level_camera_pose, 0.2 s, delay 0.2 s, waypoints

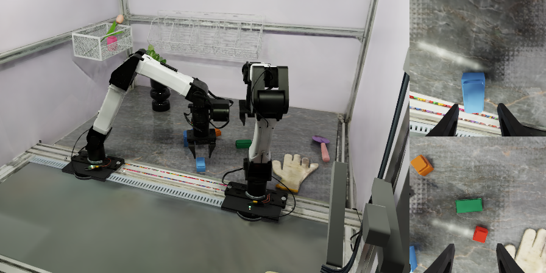R 174 603 1169, 1 94 34, 100 0 -3, 52. L -11 682 1068, 3 100 0, 100 -3 6, 50. Camera 735, 0 49 87, 100 0 0
R544651542501594534600500497052 L497671517503600500600497506050

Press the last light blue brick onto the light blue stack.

R544651542501594534600499498053 L496670517501600500600499507051
